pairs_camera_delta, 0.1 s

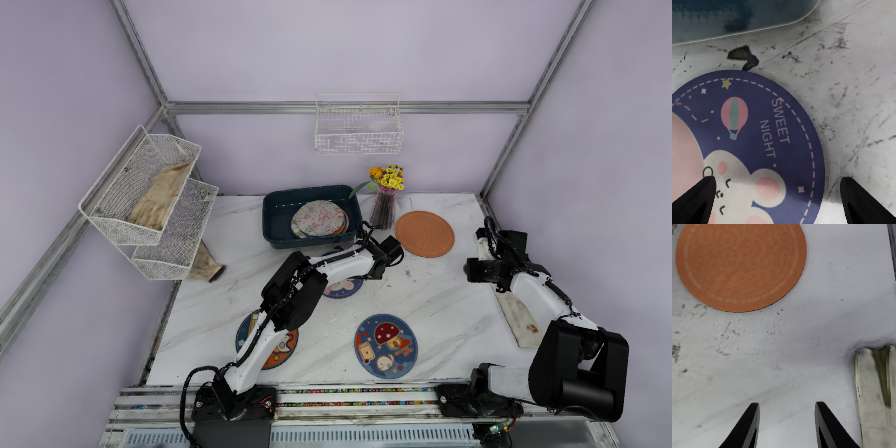R 407 133 885, -1 10 99, 100 -1 2, 39. L 64 146 972, -19 18 97, 98 5 19, 84. Camera 877, 0 -64 -77

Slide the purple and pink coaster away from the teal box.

R: grip=-1 | L: position x=-2 y=+10 z=+15 rotation rx=-0.7 ry=-0.6 rz=-0.1 grip=+1
